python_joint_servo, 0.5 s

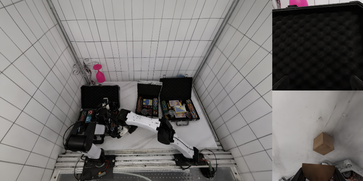R joints 68 140 132 -90 14 -60, 204 84 76, 18 -25 -95, 78 62 -1, 44. L joints -7 90 20 57 -12 2, 392 293 116, 97 10 -22, 8 -99 -8, 93. Camera -117 56 888, 64 0 -77, -2 -100 -1
right.servo_j([1.183, 2.448, 2.307, -1.575, 0.250, -1.053])
right.gripper.move(0.044)
left.servo_j([-0.115, 1.573, 0.342, 0.994, -0.217, 0.038])
left.gripper.move(0.093)

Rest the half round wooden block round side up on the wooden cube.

right.servo_j([1.194, 2.431, 2.163, -1.416, 0.279, -1.152])
right.gripper.move(0.040)
